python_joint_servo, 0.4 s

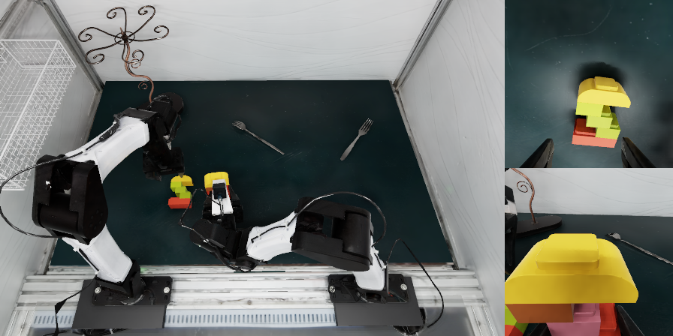R joints 77 116 55 29 66 31, 244 77 107, 97 13 -21, 13 -99 -3, 46. L joints -13 102 75 -63 0 -23, 308 232 92, -1 -1 -100, 16 -99 0, 61. Camera -115 -15 861, 50 1 -87, -1 -100 -1
right.servo_j([1.347, 2.030, 0.959, 0.505, 1.152, 0.548])
right.gripper.move(0.046)
left.servo_j([-0.235, 1.773, 1.302, -1.103, 0.002, -0.396])
left.gripper.move(0.061)

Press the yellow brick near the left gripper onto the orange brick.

right.servo_j([1.273, 1.946, 1.215, -0.368, 0.842, 0.943])
right.gripper.move(0.042)
left.servo_j([-0.235, 1.773, 1.302, -1.105, 0.002, -0.396])
